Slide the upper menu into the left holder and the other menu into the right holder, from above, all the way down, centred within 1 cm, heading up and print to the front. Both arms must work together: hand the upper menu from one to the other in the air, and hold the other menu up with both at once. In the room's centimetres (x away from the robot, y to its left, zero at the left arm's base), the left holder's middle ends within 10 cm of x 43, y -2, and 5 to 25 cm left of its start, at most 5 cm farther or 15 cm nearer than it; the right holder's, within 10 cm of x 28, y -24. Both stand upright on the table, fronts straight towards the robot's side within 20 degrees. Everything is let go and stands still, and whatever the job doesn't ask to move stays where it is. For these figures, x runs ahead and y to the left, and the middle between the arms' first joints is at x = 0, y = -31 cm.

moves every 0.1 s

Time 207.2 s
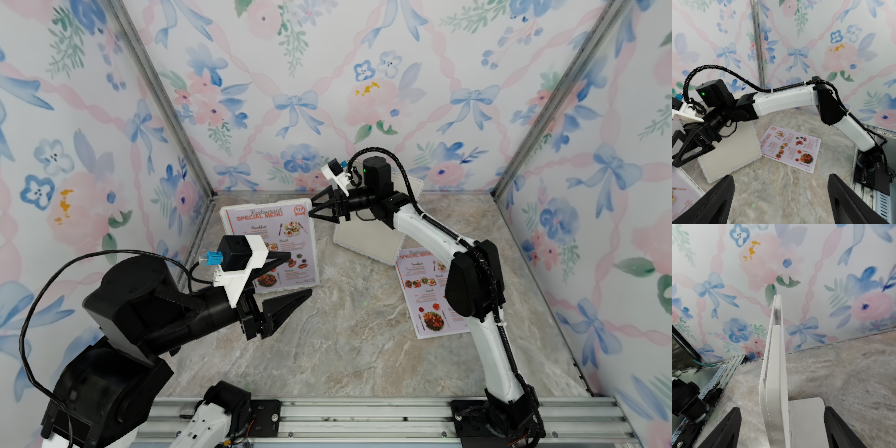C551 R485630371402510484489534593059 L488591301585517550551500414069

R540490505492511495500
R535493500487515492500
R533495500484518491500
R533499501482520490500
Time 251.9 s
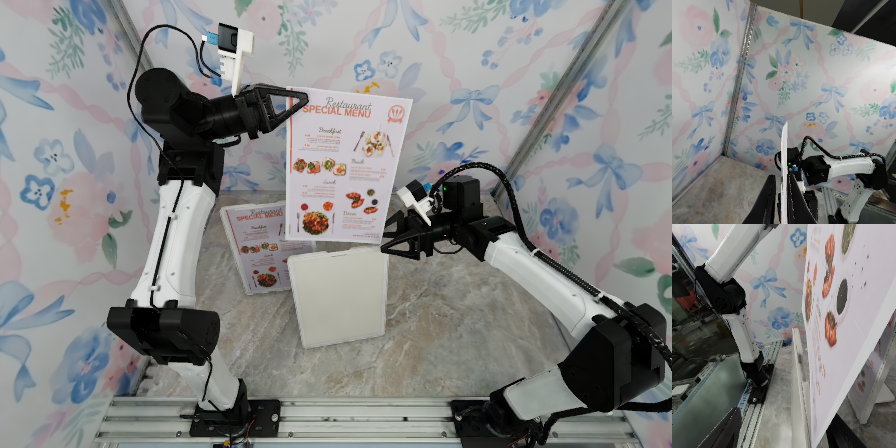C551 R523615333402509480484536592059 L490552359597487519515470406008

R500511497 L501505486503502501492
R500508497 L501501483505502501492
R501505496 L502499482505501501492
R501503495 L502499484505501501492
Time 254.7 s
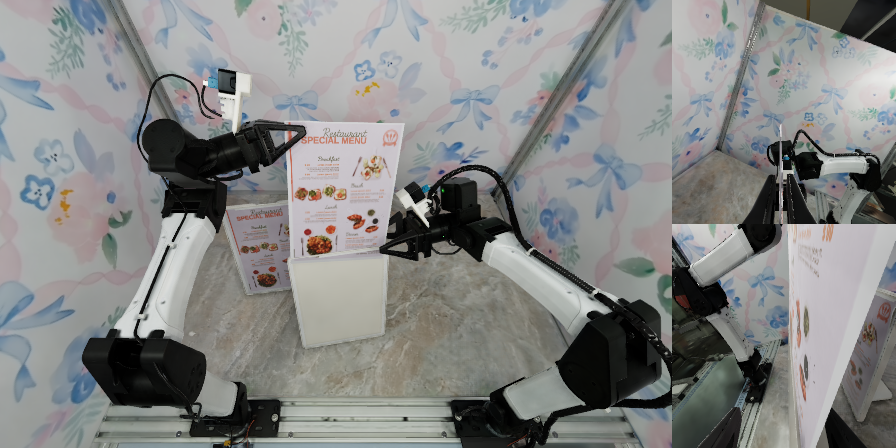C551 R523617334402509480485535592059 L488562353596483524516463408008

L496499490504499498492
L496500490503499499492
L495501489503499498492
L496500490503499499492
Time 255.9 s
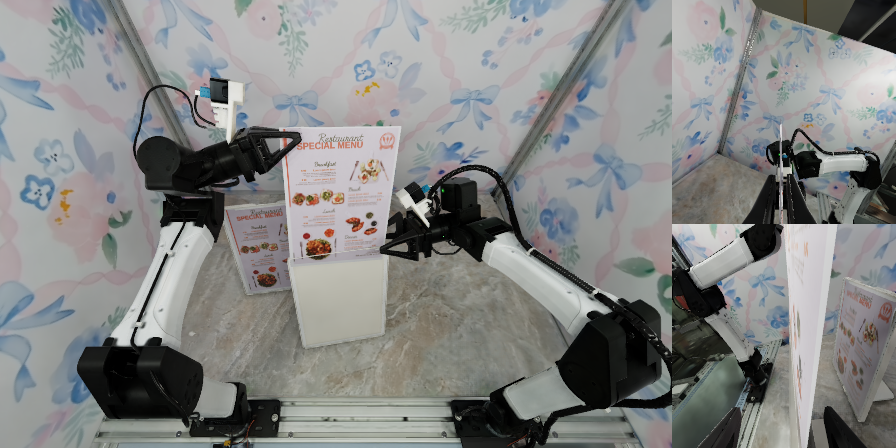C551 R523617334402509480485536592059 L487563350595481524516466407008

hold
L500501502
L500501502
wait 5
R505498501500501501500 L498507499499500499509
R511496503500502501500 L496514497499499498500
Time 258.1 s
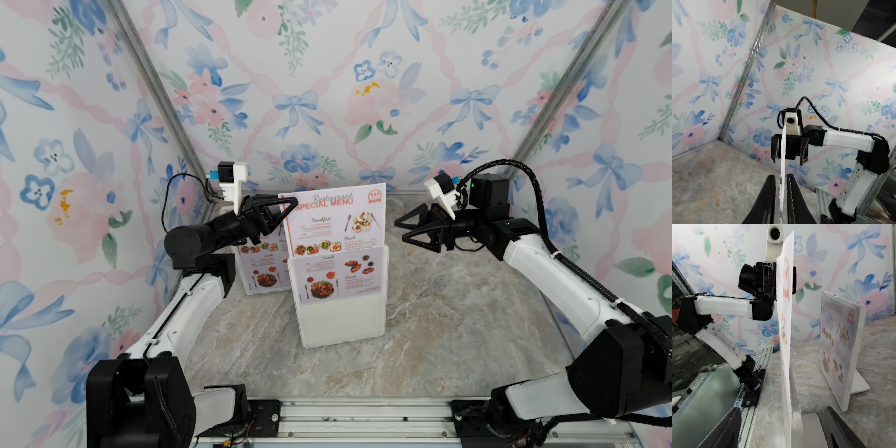C551 R535612338401505490493536593059 L483593340592476530519459411009

R500498494 L505529481502507516500
R500500496 L505527484501508517500
R500503498 L505530485498509517500
R500504500 L505529488497509515500
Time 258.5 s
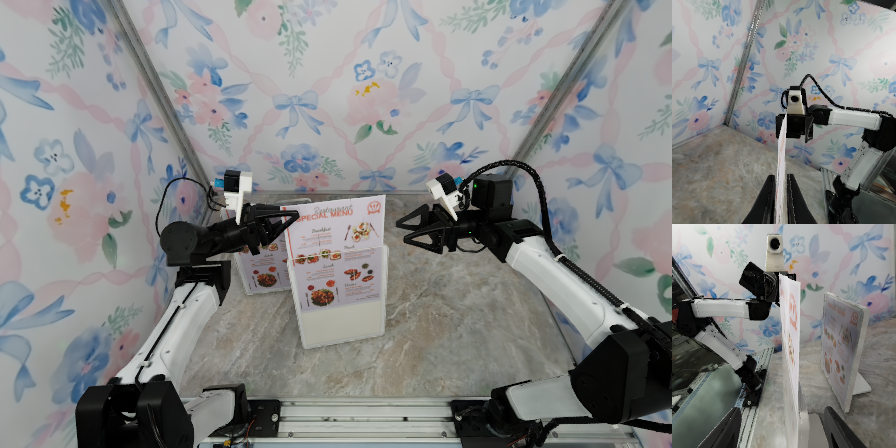C551 R535611337401505490493535593059 L483598337595486528521464409009

R500502500 L504525489497509513500
L503518489499509511500
L503513489500508509500
L503511488500507508500
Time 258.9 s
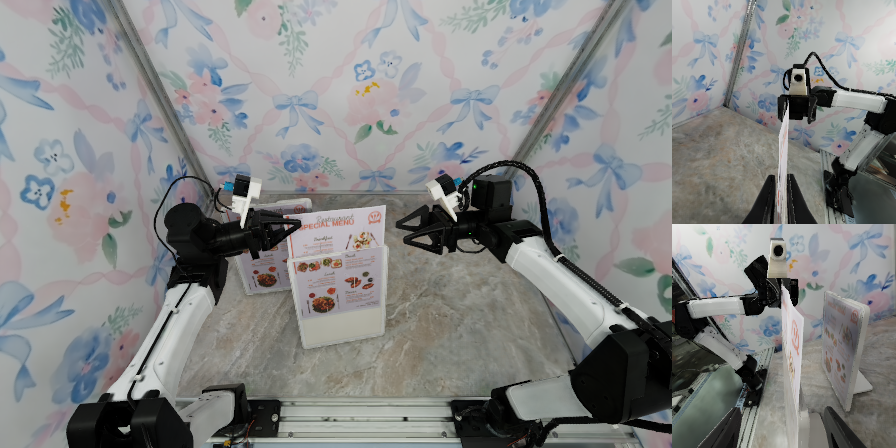C551 R535612337401505490493536593059 L484604337597498524522462410009

L503510488500507507500
L502509488500507506500
L502509488500507505500
L502510488500507505500
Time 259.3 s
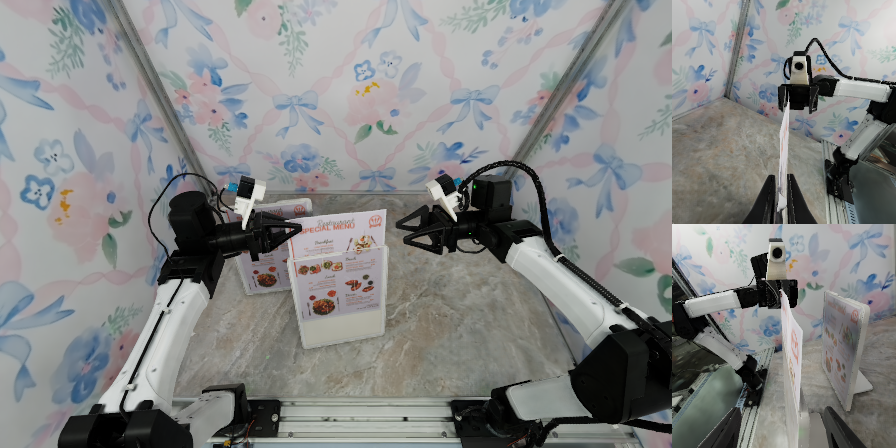C551 R535612337401505490493536593059 L484606335597505522522464410009

L502511489499507505500
L502513490498507505500
L503514490497507504500
L503517488497507504500
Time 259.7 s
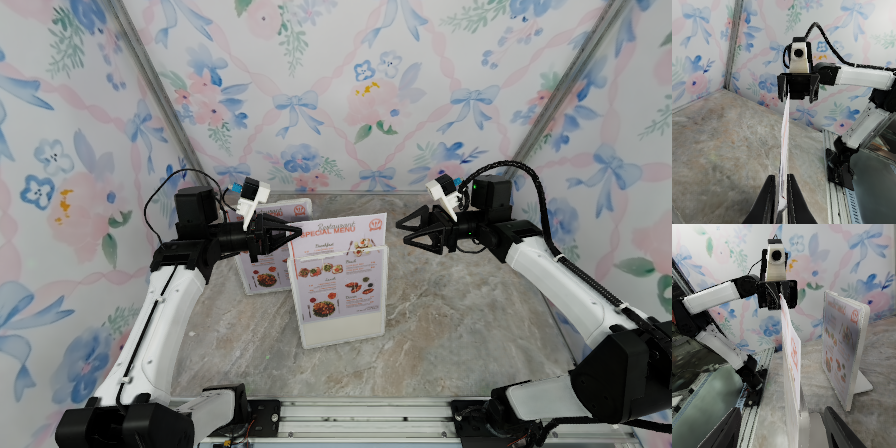C551 R535612337401505490493536593059 L484608335597510520522465409009

L503518487497506505500
L503520487496506506500
L504521486496507507500
L504520486497507508500
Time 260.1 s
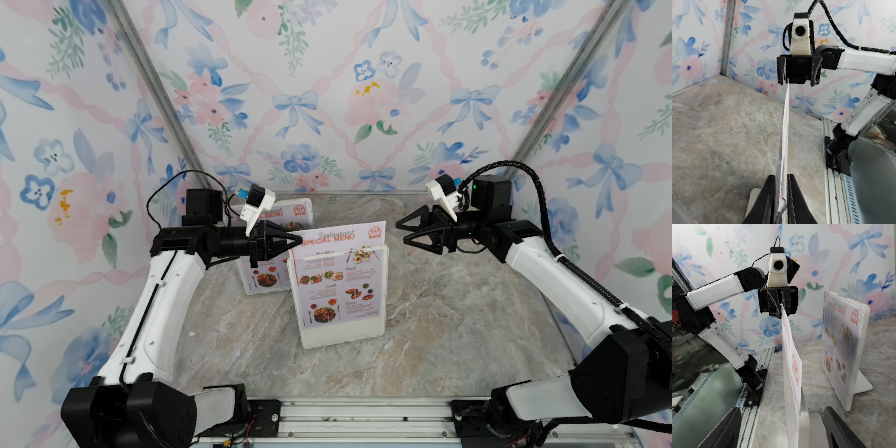C551 R535612337401505490493536593059 L484614333597519516522464409009

L504520486498506508500
L503514488498505505500
L503506491499504502500
L503501495499503500521
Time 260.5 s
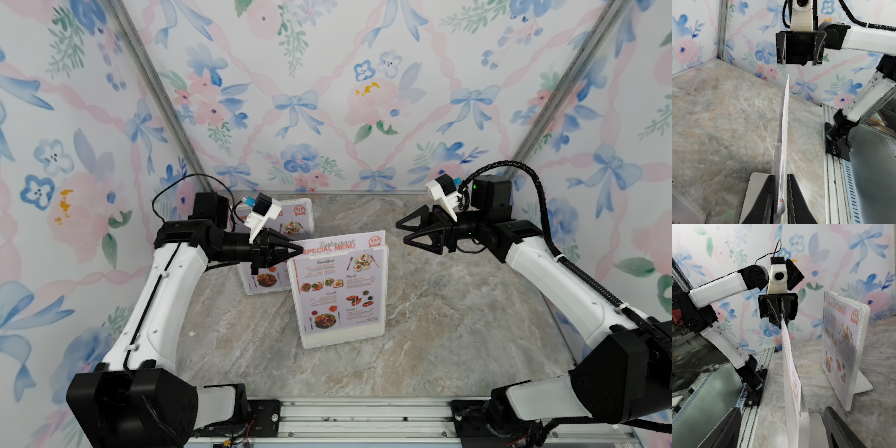C551 R535612337401505490493536593059 L484619330596526513522464409013

L503498496500503499521
L504496497500503498512
L504494497500503497500
L504494498500502497500
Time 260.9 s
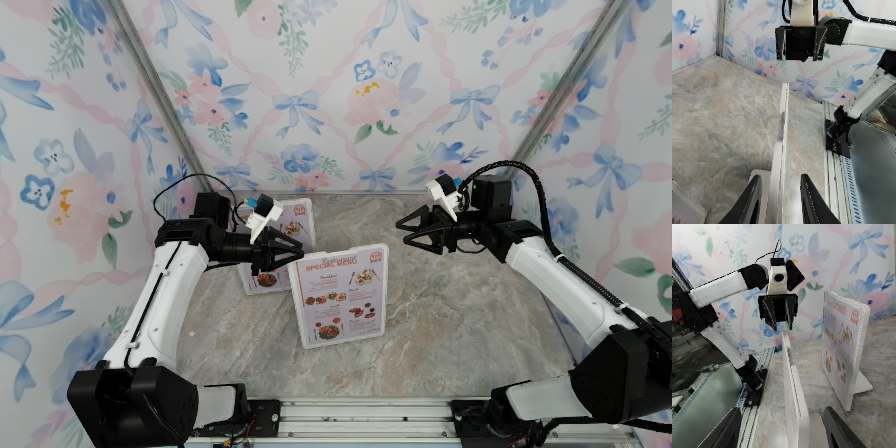C551 R535612337401505490493536593059 L484619330595527512522465409029

L503495498500502497500
L496490499500499496500
L488485501500495496500
L483481502501493496500
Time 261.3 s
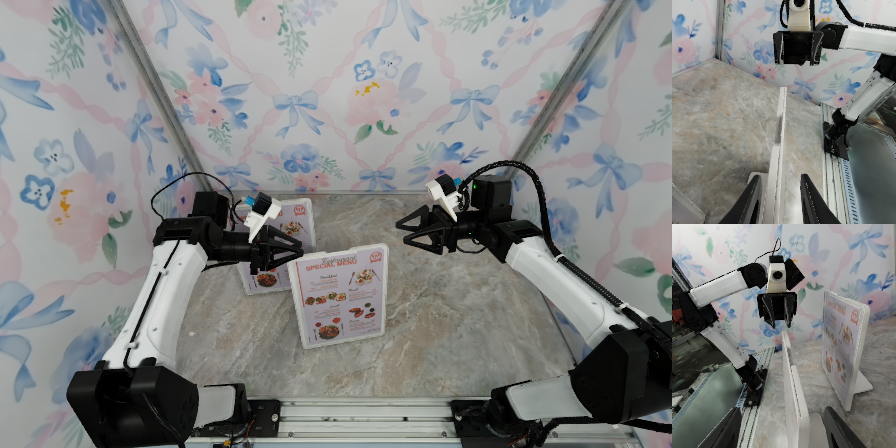C551 R535612337401505490493536593059 L483617330596525513522464409029

L481480502501492497500
L483480500501493497500
L487483498501494497500
L491487496500496498500
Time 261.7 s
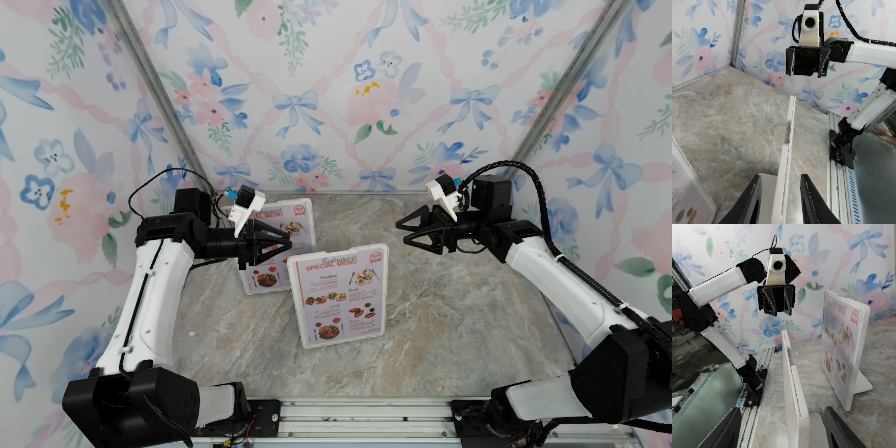C551 R535612337401505490493536593059 L478613332595524520528464411029

L493489496501496498500
L493488496501496498500
L492488497501496498500
L492488497501496498500
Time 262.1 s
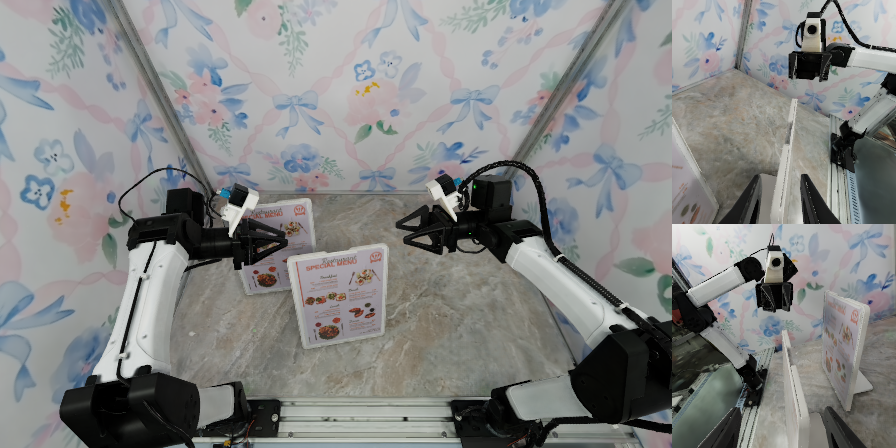C551 R535612337401505490493536593059 L476612332595523523530464412029

L492488498501496498500
L493490497500496498500
L495491496
L498492496
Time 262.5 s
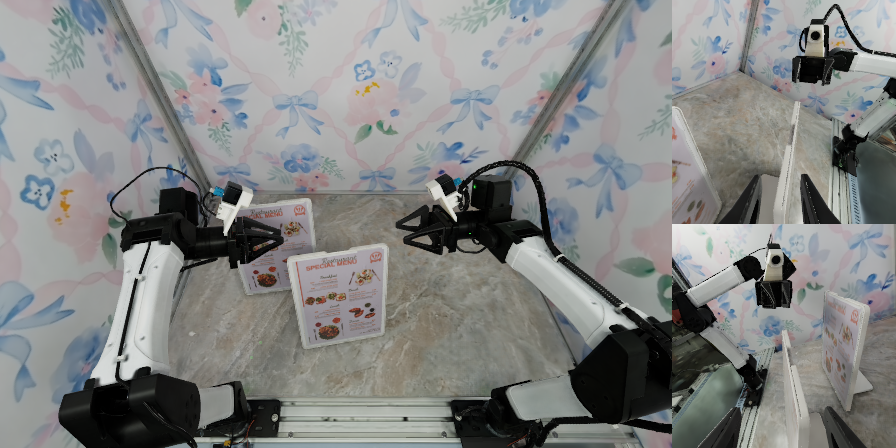C551 R535612337401505490493536593059 L474610332594522526533463413029

L499493496
L499494496
L499494496
L499495497
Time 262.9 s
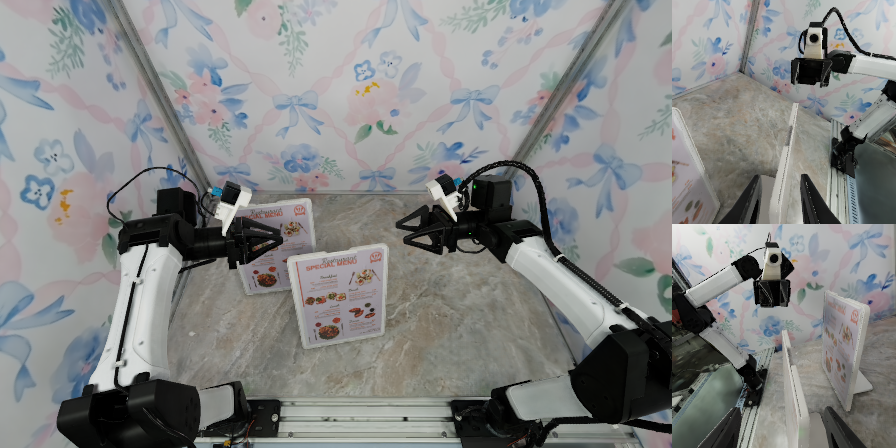C551 R535612337401505490493536593059 L474609331594521527533463413029

L499497498
hold
hold
hold
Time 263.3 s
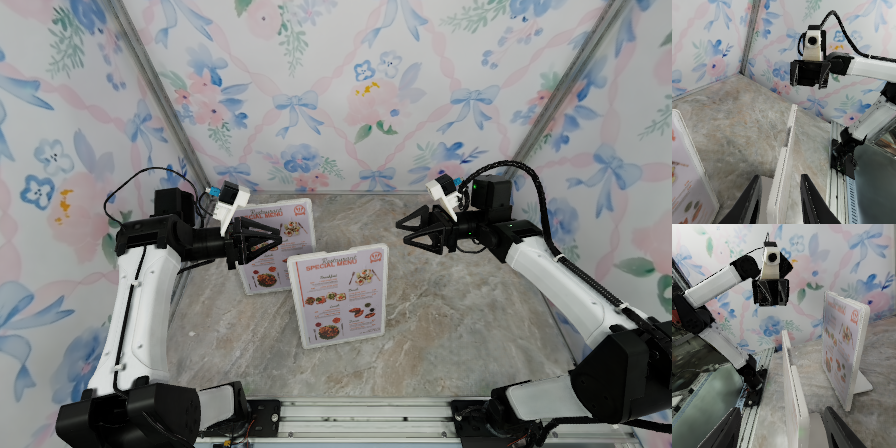C551 R535612337401505490493536593059 L474608331594521527533463413029

hold
hold
hold
hold
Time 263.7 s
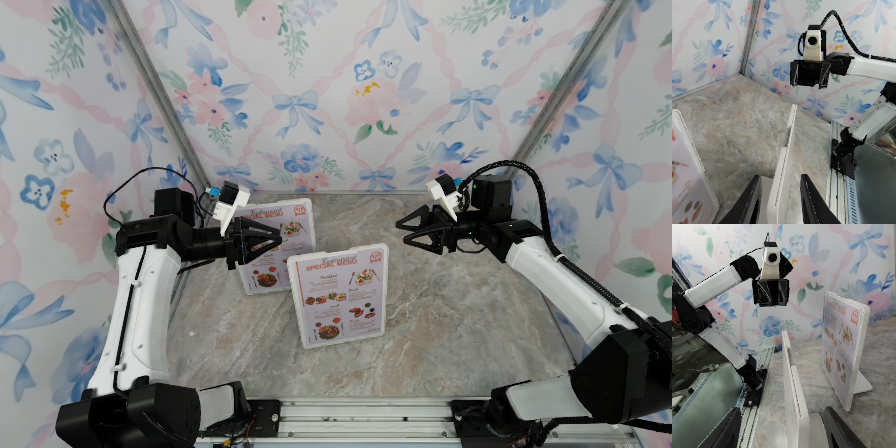C551 R535612337401505490493536593059 L474608331594521527533463413029

hold
hold
hold
hold
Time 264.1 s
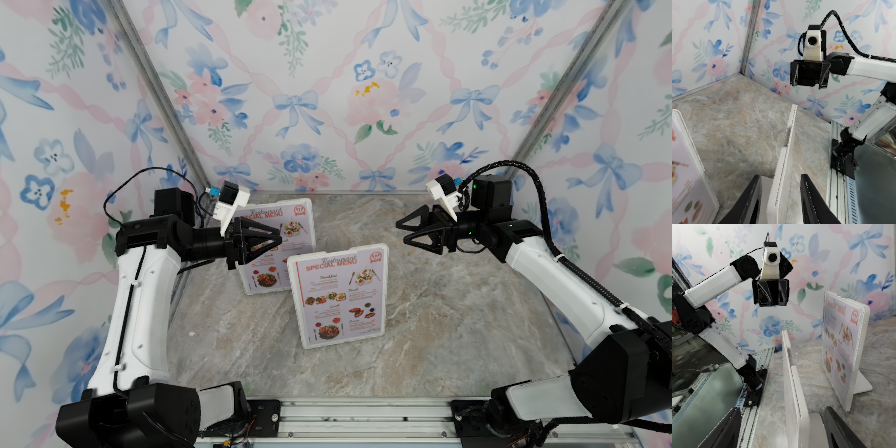C551 R535612337401505490493536593059 L474608331594521527533463413029

hold
hold
hold
hold
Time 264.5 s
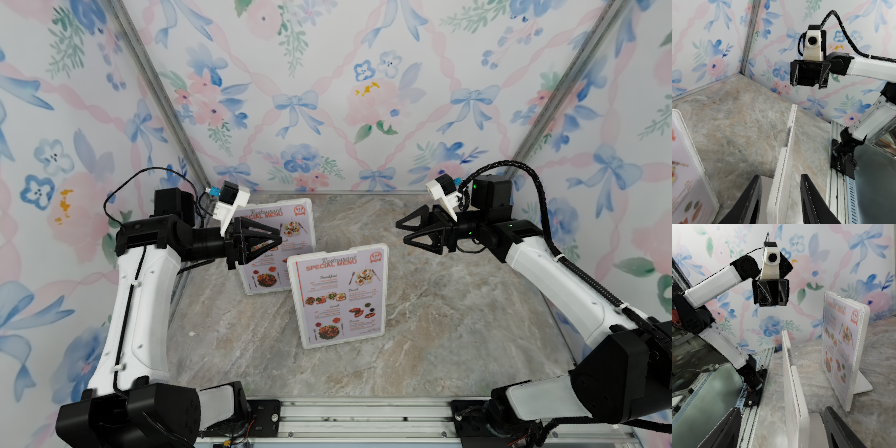C551 R535612337401505490493536593059 L474608331594521527533463413029

done
